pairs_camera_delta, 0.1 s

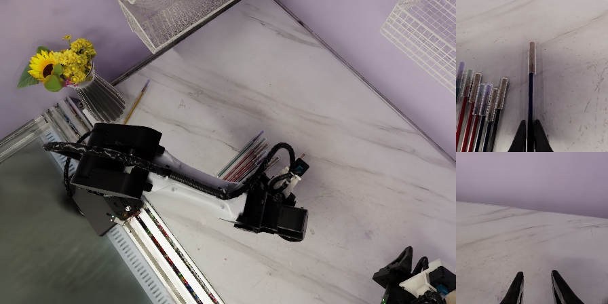R 400 225 624, 59 -63 50, 79 58 -21, 29. L 129 78 735, 40 -28 87, 73 68 -11, 5. Camera 779, 0 -30 -96

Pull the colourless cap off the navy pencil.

R: position x=-8 y=-12 z=-1 rotation rx=-3.5 ry=-2.1 rz=-8.2 grip=-1 | L: position x=+34 y=-1 z=-29 rotation rx=-1.2 ry=+9.2 rz=+13.5 grip=-5
